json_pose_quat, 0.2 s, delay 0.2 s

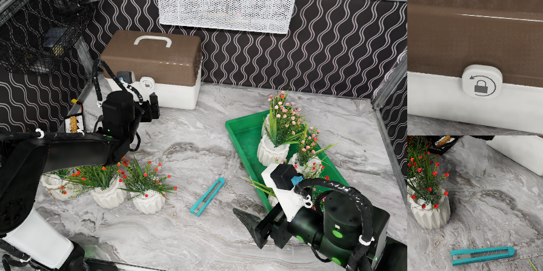R 160 -92 243, 56 74 -37, 80 -60 0, 100. L 464 254 177, 96 13 -23, 14 -99 4, 92. Camera -75 -21 720, 61 9 -79, 14 -99 0
{"right": {"position": [0.160, -0.092, 0.243], "rotation": [0.250, -0.740, -0.369, -0.504], "gripper": 0.100}, "left": {"position": [0.464, 0.254, 0.177], "rotation": [0.030, -0.782, -0.068, -0.618], "gripper": 0.092}}

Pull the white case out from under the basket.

{"right": {"position": [0.160, -0.093, 0.243], "rotation": [0.251, -0.740, -0.368, -0.504]}, "left": {"position": [0.513, 0.259, 0.163], "rotation": [0.012, -0.819, -0.023, -0.573]}}
